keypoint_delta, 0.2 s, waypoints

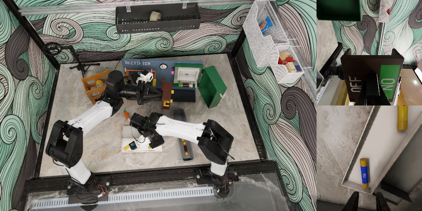R -33 923 280, -3 100 3, -44 -4 90, 24. L -5 698 407, 99 1 -14, 2 -100 4, 13. Camera 992, -1 89 46, 100 1 0

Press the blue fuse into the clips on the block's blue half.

R498502498510499488506503496 L500500501500515498500489499
